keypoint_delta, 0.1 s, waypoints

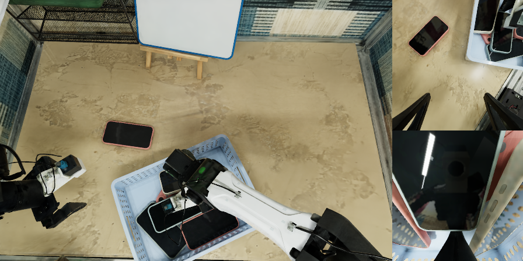R 23 739 72, 3 100 3, -43 -1 90, 0. L -301 629 69, 41 89 21, 54 -5 -84, 93. Camera 756, -1 95 32, 100 1 0

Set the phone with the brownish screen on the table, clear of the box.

R481491493495501493496501494 L502488498504501512498490519
